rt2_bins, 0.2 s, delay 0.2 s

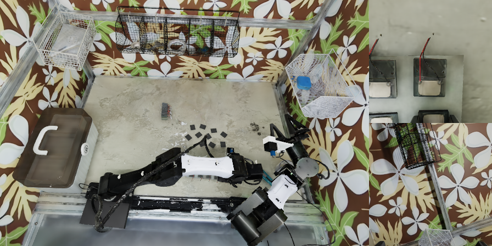R 249 -336 308, 89 42 17, -4 -30 95, 72. L 127 -194 16, 25 0 -97, -2 -100 0, 22. Camera -169 -16 926, 52 3 -85, 9 -100 2

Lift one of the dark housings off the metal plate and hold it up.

0 128 128 128 128 128 128 56 143 127 163 106 137 125 231
